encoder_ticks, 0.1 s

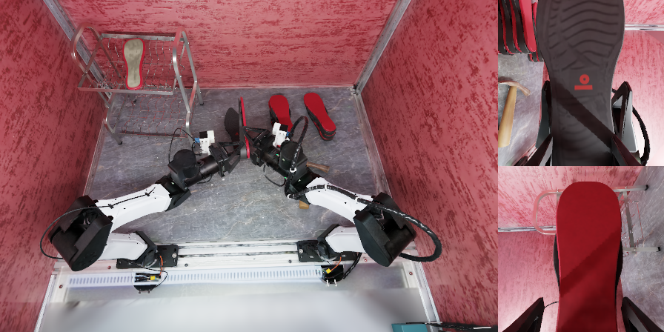R joints 37 75 33 40 -9 91, 316 -37 252, 70 72 -3, -3 -1 -100, 76. L joints -44 77 34 42 17 -90, 271 -17 249, 50 -86 -3, 3 -2 100, 49. Camera -148 -24 955, 46 -2 -89, -4 -100 1
2467,2897,2425,2498,1941,3089,76,1546,2926,2437,2521,2236,1020,49

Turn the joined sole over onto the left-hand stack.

2467,2895,2427,2489,1942,3088,35,1545,2926,2438,2521,2236,1020,34
